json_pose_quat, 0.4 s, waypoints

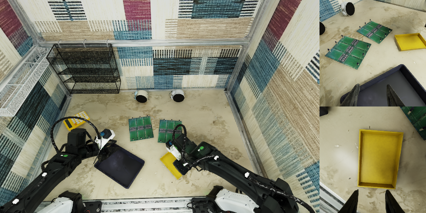R 163 -160 95, 21 20 -96, 67 -74 -1, 40. L 246 146 144, 43 -74 -51, -86 -51 1, 40. Camera -127 -61 884, 63 -1 -77, -3 -100 -1
{"right": {"position": [0.163, -0.160, 0.095], "rotation": [0.057, -0.923, -0.357, -0.134], "gripper": 0.040}, "left": {"position": [0.246, 0.146, 0.144], "rotation": [0.249, 0.755, -0.429, 0.429], "gripper": 0.040}}

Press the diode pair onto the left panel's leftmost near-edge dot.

{"right": {"position": [0.165, -0.160, 0.095], "rotation": [0.056, -0.923, -0.354, -0.138]}}
